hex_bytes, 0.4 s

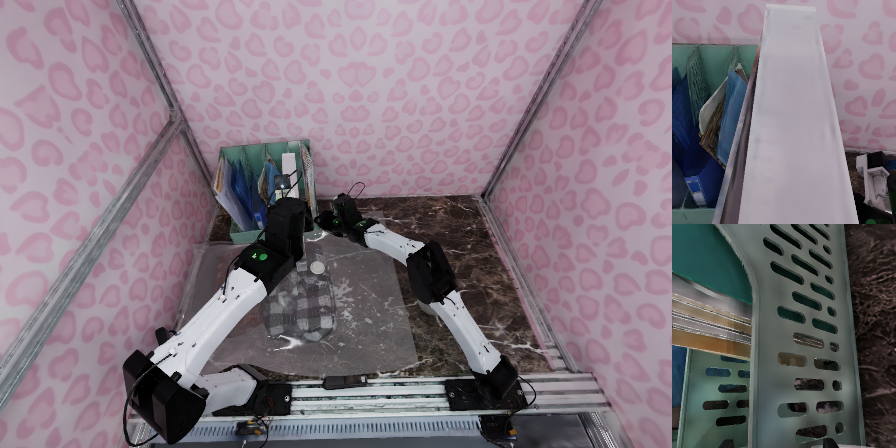R -67 793 674, -64 52 57, 67 73 9, 39. L -121 513 501, -10 25 96, 99 -4 11, 39. Camera 873, -1 77 64, 100 1 0

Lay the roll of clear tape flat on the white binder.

7B185351C7C27DE7D29327DF8657F67D1836866FFF
